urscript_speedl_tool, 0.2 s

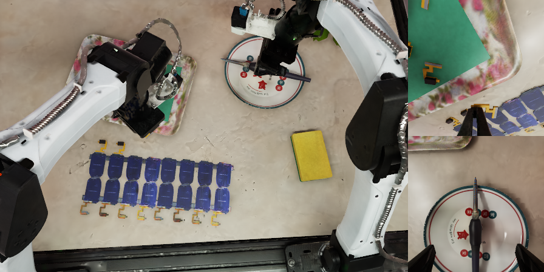R 143 655 378, -33 94 7, 26 2 97, 92. L -126 696 222, -2 100 -5, 71 -2 -70, 7. Camera 750, 2 96 27, 100 -2 0

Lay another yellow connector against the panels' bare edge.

speedl(in_tool([0.000, 0.000, 0.000, 0.00, 0.00, 0.00]), a=5) # right
rq_move(1) # right
speedl(in_tool([-0.041, 0.023, 0.006, -0.01, -0.01, 0.73]), a=5) # left
rq_move(255) # left
